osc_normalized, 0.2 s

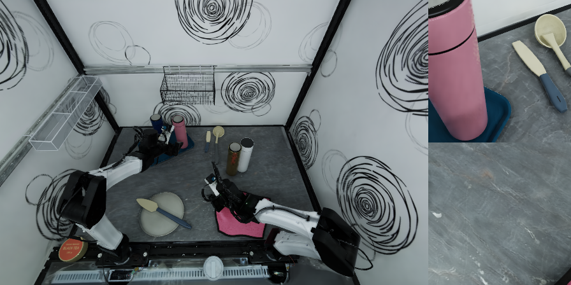R 214 -60 116, 54 52 -67, 69 -72 -1, 42. L 467 128 190, 78 -44 -45, -49 -87 0, 83. Camera -133 -56 881, 65 -2 -76, -2 -100 0

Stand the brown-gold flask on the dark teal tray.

[0.084, -0.155, 0.046, 0.066, -0.079, -0.076, 0.09, -0.088, -0.158, 0.003, 0.001, -0.001, -0.081, -0.80]
